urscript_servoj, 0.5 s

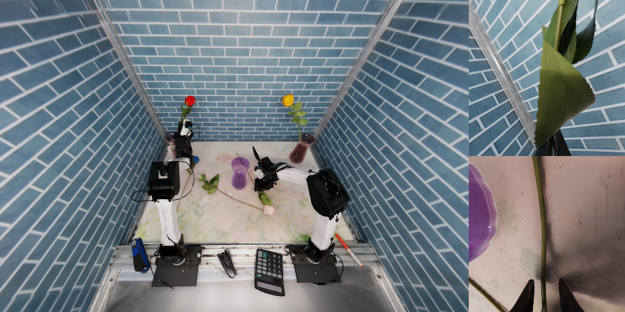R joints 26 114 72 -38 -16 13, 330 -92 18, 2 32 -95, 25 -92 -31, 25. L joints 1 128 83 67 -17 35, 616 371 291, 88 32 35, 45 -77 -44, 4. Camera -57 61 803, 64 -1 -77, -1 -100 1
servoj([0.4572, 1.9889, 1.2580, -0.6689, -0.2836, 0.2265]) # right
rq_move(187) # right
servoj([0.0258, 2.2375, 1.4416, 1.1737, -0.3043, 0.6138]) # left
rq_move(244) # left

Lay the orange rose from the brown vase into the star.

servoj([0.4180, 1.8423, 1.3888, -0.8236, -0.1472, 0.2148]) # right
rq_move(185) # right
servoj([0.0275, 2.2485, 1.4355, 1.1583, -0.3176, 0.6108]) # left
rq_move(252) # left
